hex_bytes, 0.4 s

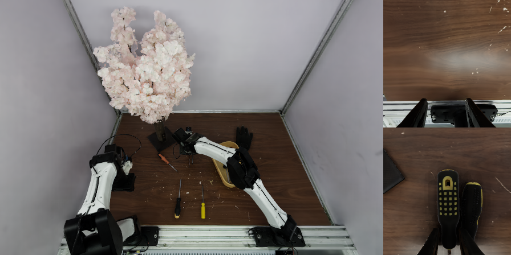R -14 857 551, -1 87 49, 100 1 2, 25. L -290 769 285, 0 100 -2, 100 0 -1, 49. Camera 881, 0 77 64, 100 0 0

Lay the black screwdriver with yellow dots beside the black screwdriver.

80E7E87F7800800800BBD80080080080080080076A
